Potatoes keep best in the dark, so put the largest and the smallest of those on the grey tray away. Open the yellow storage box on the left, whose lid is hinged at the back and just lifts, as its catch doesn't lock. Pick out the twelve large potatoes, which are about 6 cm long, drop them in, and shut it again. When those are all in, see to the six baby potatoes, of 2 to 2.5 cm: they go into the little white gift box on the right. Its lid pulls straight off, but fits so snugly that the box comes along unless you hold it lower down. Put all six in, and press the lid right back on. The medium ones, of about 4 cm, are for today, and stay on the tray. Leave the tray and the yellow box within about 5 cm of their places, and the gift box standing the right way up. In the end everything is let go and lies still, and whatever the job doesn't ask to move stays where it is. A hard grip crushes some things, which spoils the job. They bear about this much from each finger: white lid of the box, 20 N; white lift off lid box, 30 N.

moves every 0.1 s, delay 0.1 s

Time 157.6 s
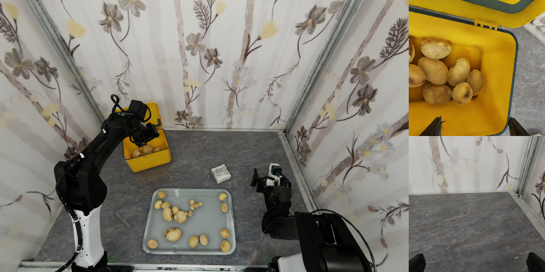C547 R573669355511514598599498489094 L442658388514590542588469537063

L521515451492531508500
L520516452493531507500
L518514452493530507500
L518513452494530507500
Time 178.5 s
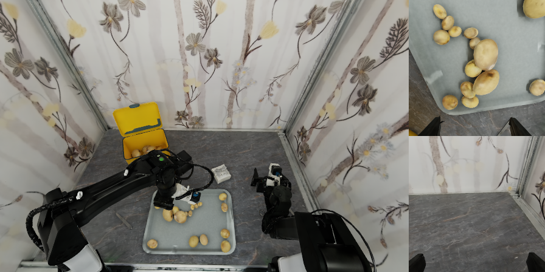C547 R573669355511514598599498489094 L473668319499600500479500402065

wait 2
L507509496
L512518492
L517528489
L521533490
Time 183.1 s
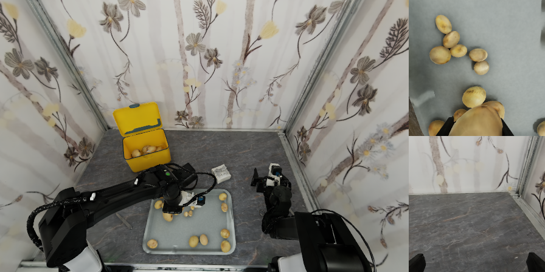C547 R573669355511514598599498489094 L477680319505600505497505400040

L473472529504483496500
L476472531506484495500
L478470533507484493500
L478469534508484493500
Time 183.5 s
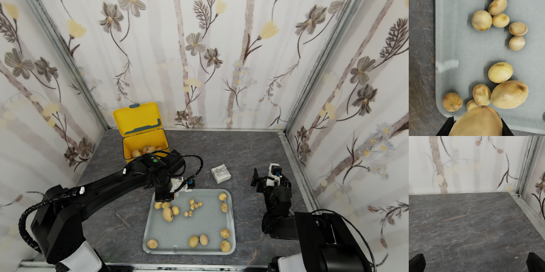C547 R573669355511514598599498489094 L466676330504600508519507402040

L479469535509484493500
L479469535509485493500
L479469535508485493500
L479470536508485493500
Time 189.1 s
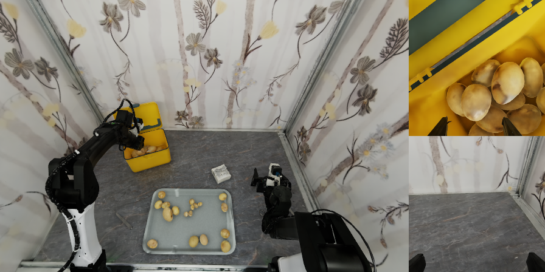C547 R573669355511514598599498489094 L419674395501589545597510478052

L510466480495492498500
L516471469492490498500
L523487456489490497500
L526495453489490497500
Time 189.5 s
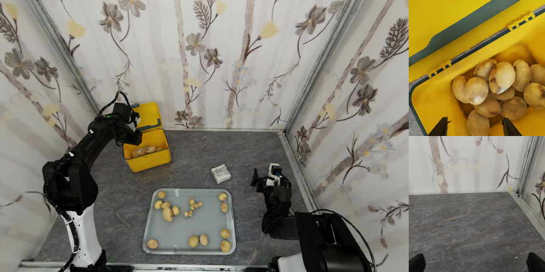C547 R573669355511514598599498489094 L420662392499590544599508486052

L525501452489489497500
L523508451488489498500
L522511453488488498500
L522513453488488498500
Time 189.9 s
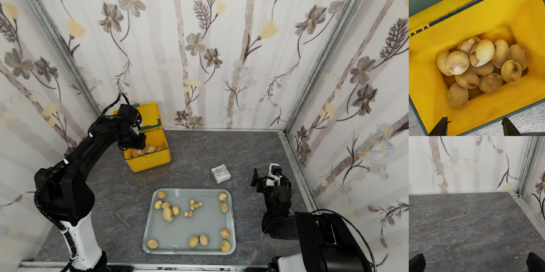C547 R573669355511514598599498489094 L430659378498593537600504496052

L522513453489488498500
L521511453490488499500
L521512453490488499500
L521512453490488499500
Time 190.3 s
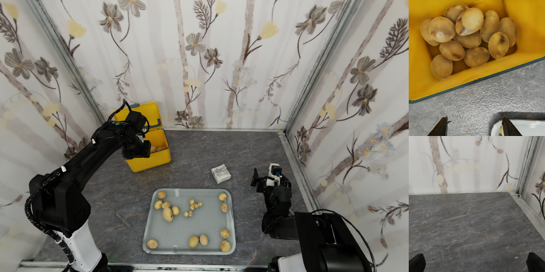C547 R573669355511514598599498489094 L436660367497595531600501504052

L520514453489487499500
L519514453489487499500
L518514452489487500500
L518514452489487500500
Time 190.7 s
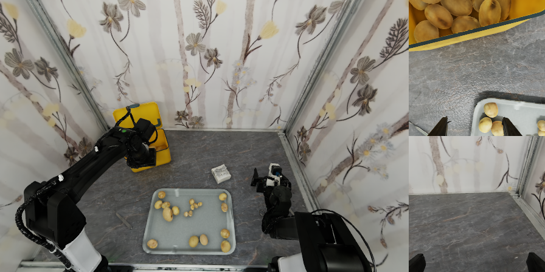C547 R573669355511514598599498489094 L444661354498597524599499514052

L518514451489487500500
L518514452488487500500
L517515451488487500500
L518515451488487500500
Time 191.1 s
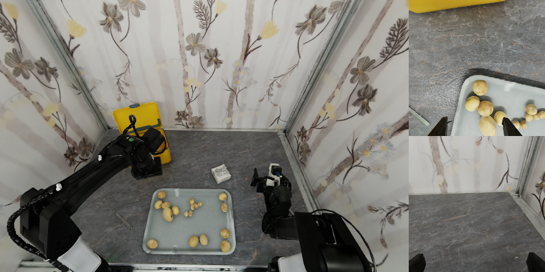C547 R573669355511514598599498489094 L452662343498598519597498524052

L518515449488487500500
L518514450488488499500
L510512462489490500500
L507511465489491501500
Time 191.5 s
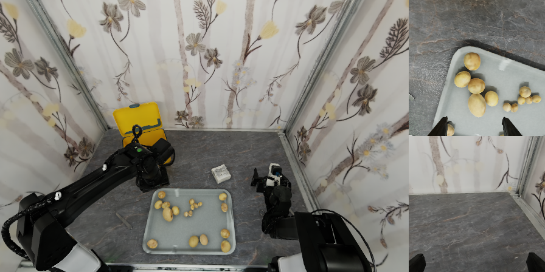C547 R573669355511514598599498489094 L460664329499599512594496534051

L506511466490491501500
L506512465490492502500
L504511468490494502500
L502510472491495502500
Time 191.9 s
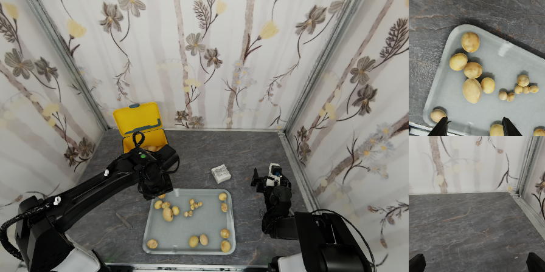C547 R573669355511514598599498489094 L463665324500600509591496541051

L499511475491496503500
L499511475492497503500
L499510476492497503500
L498510477492497504500
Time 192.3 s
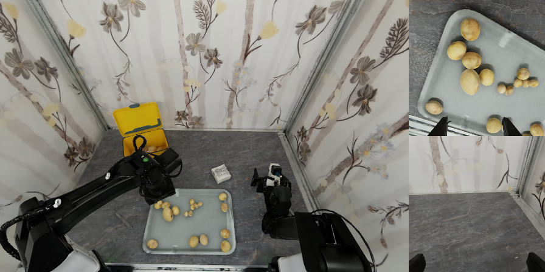C547 R573669355511514598599498489094 L465666320502600506589496545051

L498509478492498504500
L498510477492498504500
L496510479492498504500
L494510482493499504500
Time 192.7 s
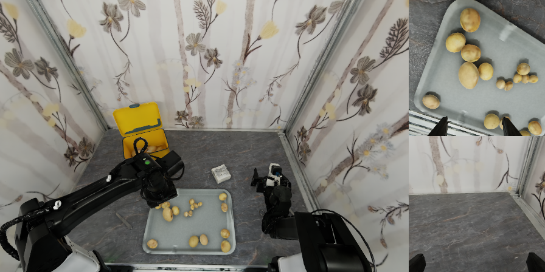C547 R573669355511514598599498489094 L467666318502600505588496547051

L492509484493500504500
L492508485494500504500
L492508485494500504500
L492508486494501505500
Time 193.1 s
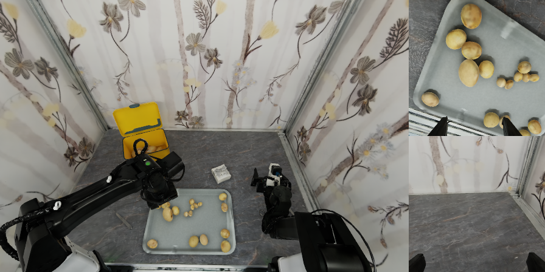C547 R573669355511514598599498489094 L467666317502600504588496548051

L494507488494501504500
L496505492496501503500
L497504495497500502500
L498503497
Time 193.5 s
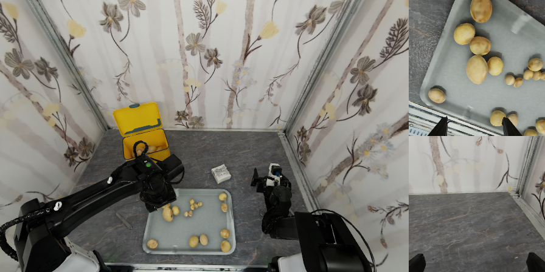C547 R573669355511514598599498489094 L465667314499600500588500548051

L500502499
hold
L501502501
L501502501
L500502501
L501501501
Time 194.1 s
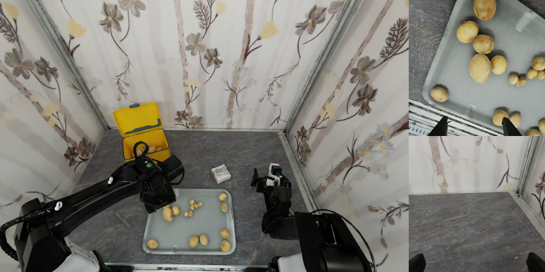C547 R573669355511514598599498489094 L465667313499600499588502547051

L501501501
hold
hold
hold
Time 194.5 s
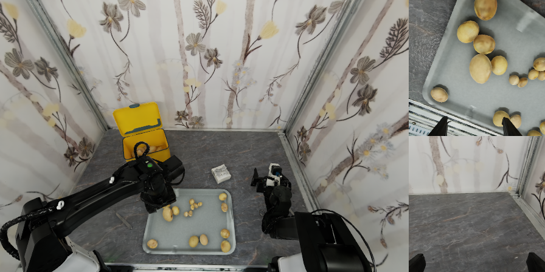C547 R573669355511514598599498489094 L465668313498600498588502548051

hold
L503510498
L505521494
L507533490
L510537490
L512537495503499498500
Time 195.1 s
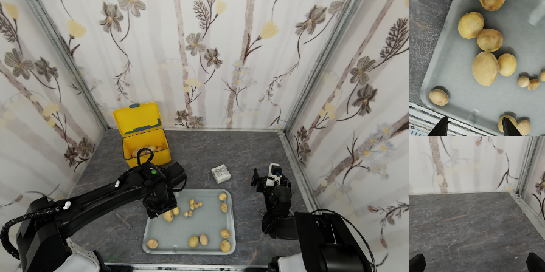C547 R573669355511514598599498489094 L465677309496600496588506547051

L512538498504499497500
L510540502504499497500
L509539504504499497500
L508527507504499497500
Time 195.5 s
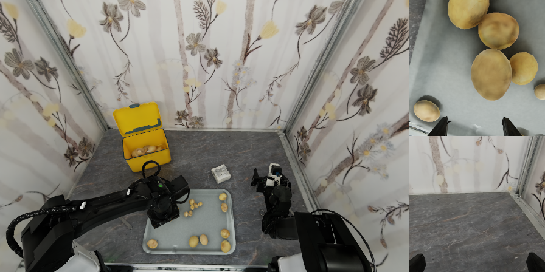C547 R573669355511514598599498489094 L467688306496600496588506547051

L507522510504499497500
L505519511504500497500
L502516509503500498500
L498512510
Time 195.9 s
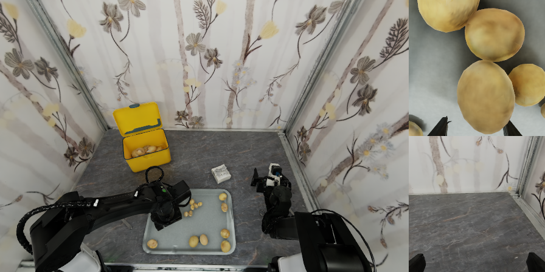C547 R573669355511514598599498489094 L468696307497600497588504547051

L497506513
L495504514
L493503513
L494502511
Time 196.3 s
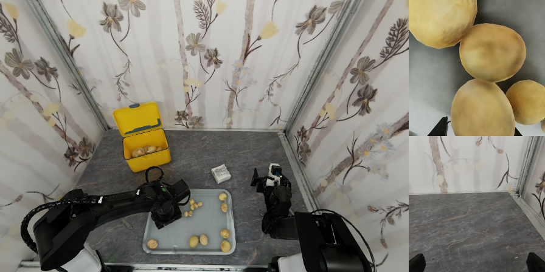C547 R573669355511514598599498489094 L468698310499600498588502548051

L494502511
L494501512
L495501512
L497500510
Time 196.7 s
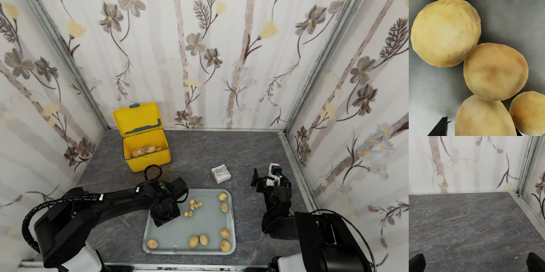C547 R573669355511514598599498489094 L466699312498600497588503548051

L499499508
L500498507502501500495
L501498507502501500495
L500498507502501500490
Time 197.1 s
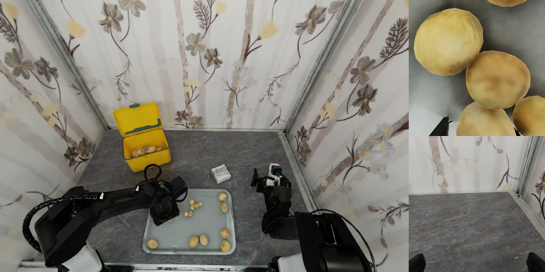C547 R573669355511514598599498489094 L465699312498600497588503548048

L500498507502501500490
L500498506502501500490
L500499505502500500490
L500499504501500500490
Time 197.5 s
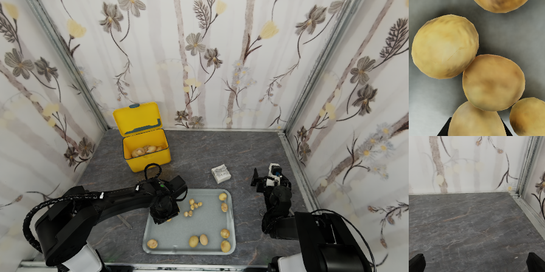C547 R573669355511514598599498489094 L465699313498600498588503547038

L500499503501500500495
L501499503501500500495
L501499501501500500495
L501499501501500500505
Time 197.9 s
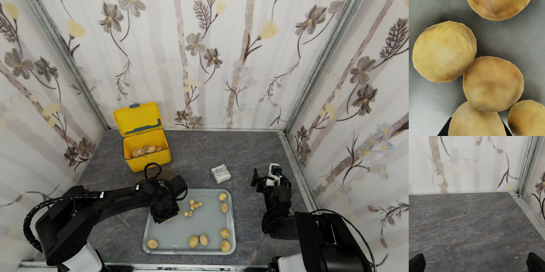C547 R573669355511514598599498489094 L465699314498600499588502547038

hold
hold
L501485500
L501471500
L498450505503500499500
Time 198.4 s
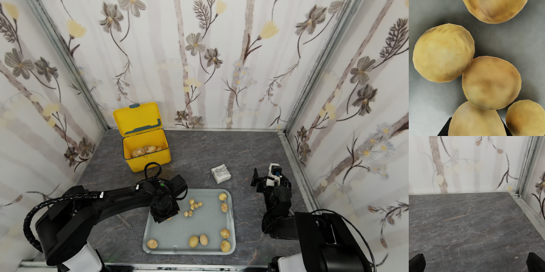C547 R573669355511514598599498489094 L466697315498600499588502547038

L493434508506500499500
L487437516507500499500
L480448523506500500500
L476468527504500502500
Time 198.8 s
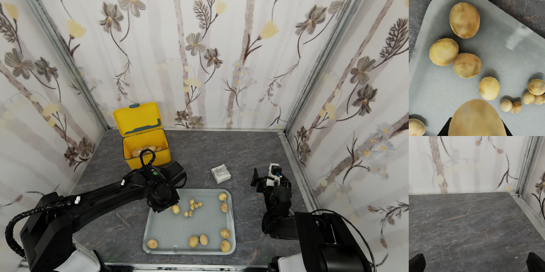C547 R573669355511514598599498489094 L467679321503600508588494548038

L476478528503501503500
L480483530503503502500
L483486533504503502500
L484488535504503501500
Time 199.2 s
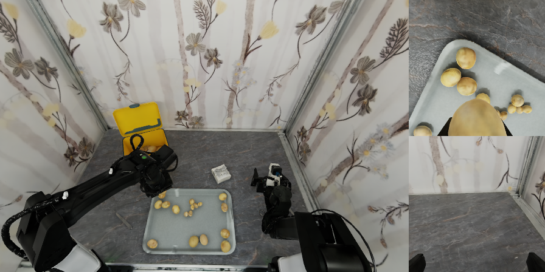C547 R573669355511514598599498489094 L461671333503599514587491549038

L485488536504503501500
L486487537505503501500
L486487538505503500500
L486487537505503500500
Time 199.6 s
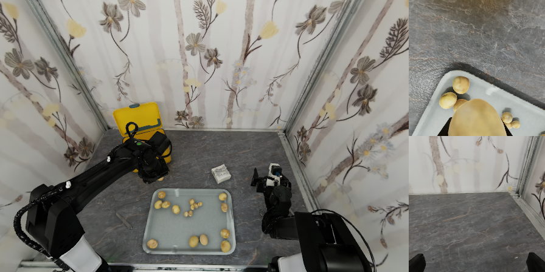C547 R573669355511514598599498489094 L457666346503598519587488548038

L486486538505503500500
L487487538505503500500
L488487538505503500500
L488488538505503499500
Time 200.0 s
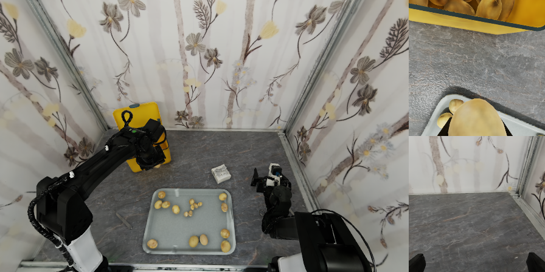C547 R573669355511514598599498489094 L452662359503597525587485547038

L488490538505503499500
L488492539505503499500
L489494539505503498500
L490496540505503498500
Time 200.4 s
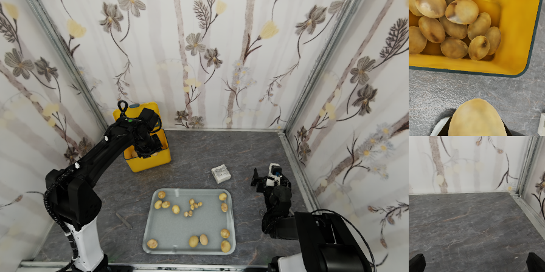C547 R573669355511514598599498489094 L447658372503595531587482546038

L490498540505503497500
L490500541506503497500
L491501541506503497500
L491506541506503497500
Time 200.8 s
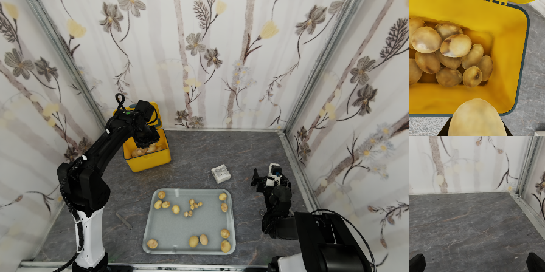C547 R573669355511514598599498489094 L442658387503593537587479545038

L493510541506503497500
L497510527505503497500
L500514522505503497500
L502515518506503497500
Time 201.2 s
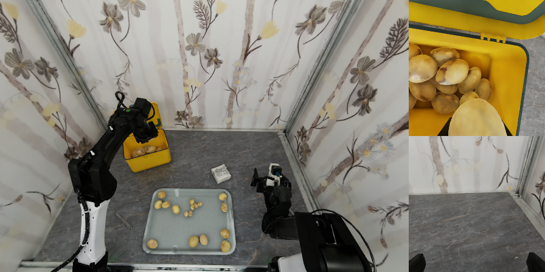C547 R573669355511514598599498489094 L439662396504592540587478545038

L502519518506503497500
L502517515506502497500
L502511514506502496500
L504508512507502496500
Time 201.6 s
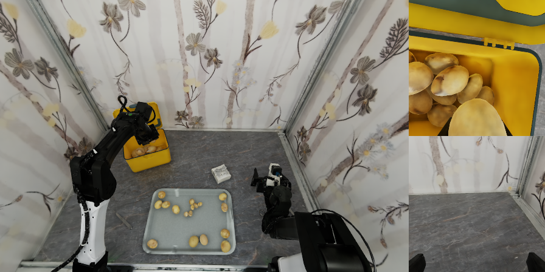C547 R573669355511514598599498489094 L438669398504591541587477543038

L504504510507502496500
L504503508507502497500
L504496509508502497500
L504492509509502497500
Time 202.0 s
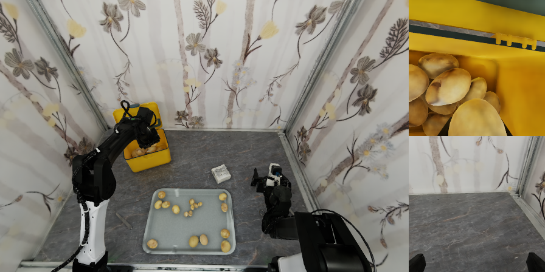C547 R573669355511514598599498489094 L438676399505591540587477543038

L504490509509502497500
L503487508508501497500
L503481507508501497514
L503479507508501497512
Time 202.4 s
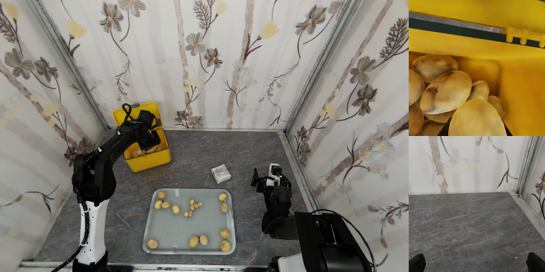C547 R573669355511514598599498489094 L438679399505591541587476543040

L503480505507501497507
L502482504506501497500
L502484503505501497500
L502486502504501497500
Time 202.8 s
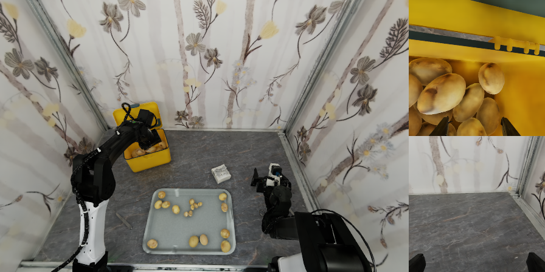C547 R573669355511514598599498489094 L439677401506589544587474542049

L502491501503501498500
L502498500
L501502500
L501503500
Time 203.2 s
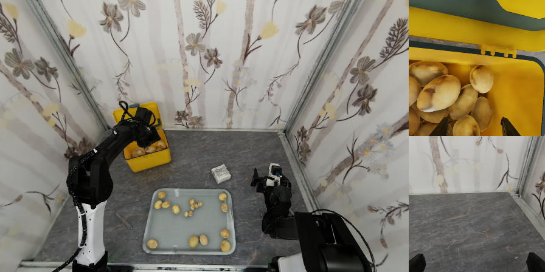C547 R573669355511514598599498489094 L439673401508588548587470540049

L500503500
L500503500
L500503500
L500503500
L500503500
L500502500
L500502500
L500502500
L500502500
L500502500
L500502500
hold
L500502500
L500502500
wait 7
L501491497502500503518
L502480495505500507518
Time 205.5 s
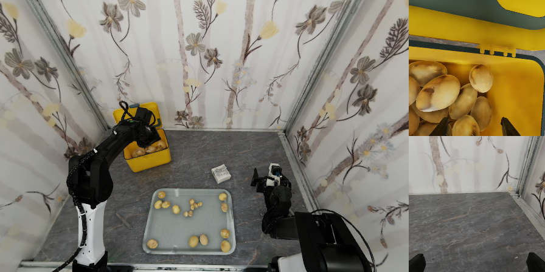C547 R573669355511514598599498489094 L439673401508588548587470540053

L500462492510499512510
L500443489515499515500
L495424492519498517500
L488414498523498518500
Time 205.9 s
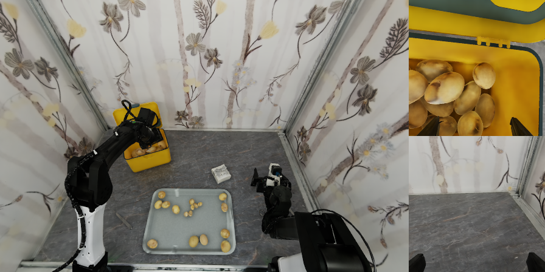C547 R573669355511514598599498489094 L440668399499586551590478538067

L477417504523497519500
L471423508522497520500
L467427513521497520500
L466425517522497520500
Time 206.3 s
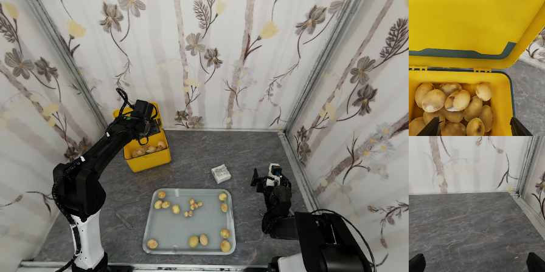C547 R573669355511514598599498489094 L436650400485574566593488535067

L466430522522497518500
L466436525521497516500
L474449522518498512500
L482463518514498509500
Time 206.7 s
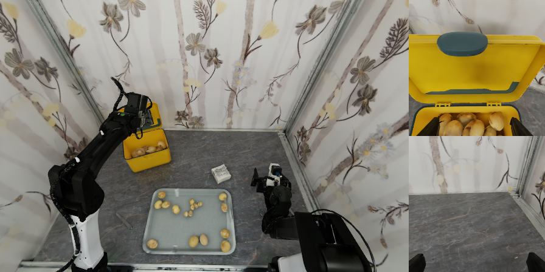C547 R573669355511514598599498489094 L427636407474559576594497534067

L490477514510499506500
L493484513508499505500
L493486513508499504500
L491487513508498504500
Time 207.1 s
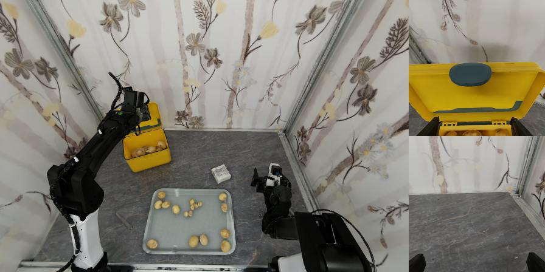C547 R573669355511514598599498489094 L425632410470552580594501534067

L492486512507498503500
L493487509506498502500
L495488506505499501500
L496487504505499500500
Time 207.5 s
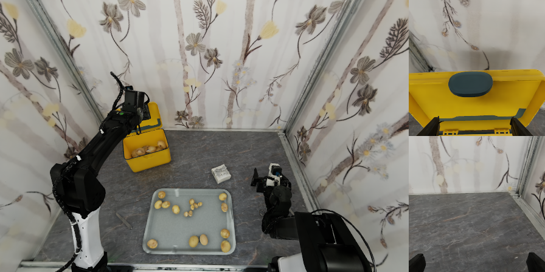C547 R573669355511514598599498489094 L424631412469549581594503534067

L496487504505499500500
L496487503505499500500
L496489503505499500500
L498491502504499500500
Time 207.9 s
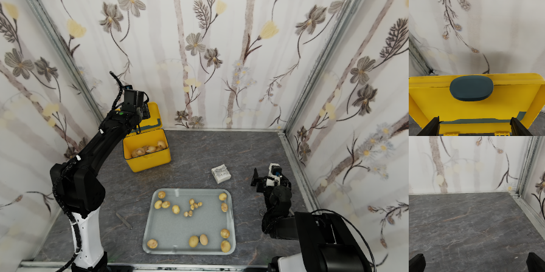C547 R573669355511514598599498489094 L423630413468547582594503535067

L499494500
L500497499
L500498498
L500499498
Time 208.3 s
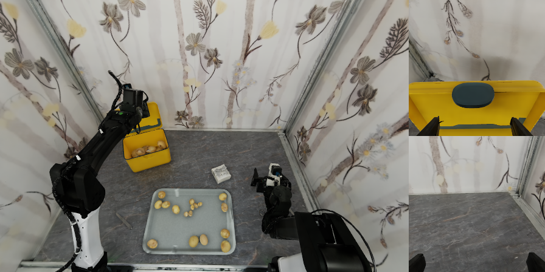C547 R573669355511514598599498489094 L423629414468545583593502536067

L500500498
L500500498
L500500498
L500500498
L500500498
L500499498
L500498498
L500497498
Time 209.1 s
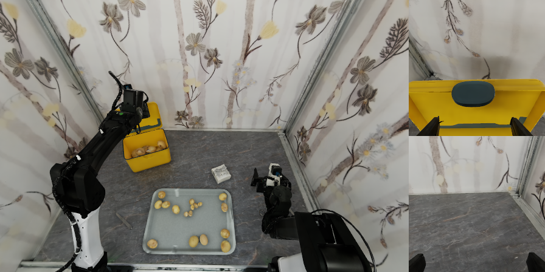C547 R573669355511514598599498489094 L423629414467545583593502536067

L500497499
L500496499
L501497500
L501498500
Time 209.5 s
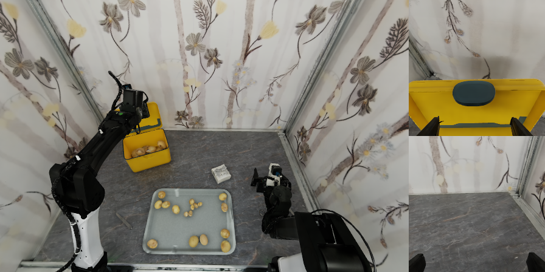C547 R573669355511514598599498489094 L422629414467545583593502536067

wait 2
L497500506
L495501512
L493502515
L495508515
L497522516495501500500
L499530517493502500500
